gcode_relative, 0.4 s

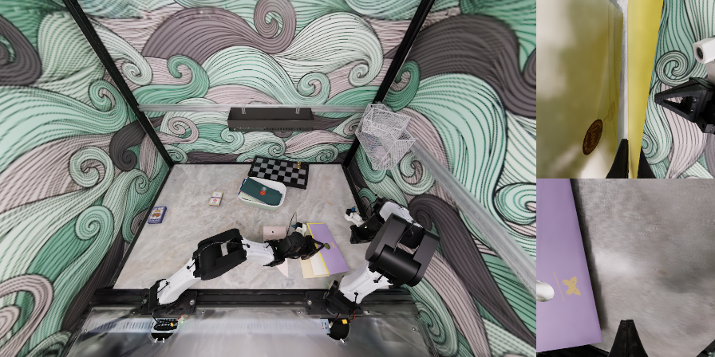R 217 -432 56, -7 23 -97, 18 -95 -24, 0. L 201 -295 40, 21 -92 -33, 12 -32 94, 4. Camera -59 -63 801, 65 0 -76, 0 -100 0

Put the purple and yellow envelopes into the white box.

T1 G91 G1 X12.7 Y-7.8 Z-4.2 A-3.4 B-2.4 C-4.3 S0.0
T2 G91 G1 X57.2 Y90.1 Z59.0 A9.9 B0.5 C17.4 S0.0
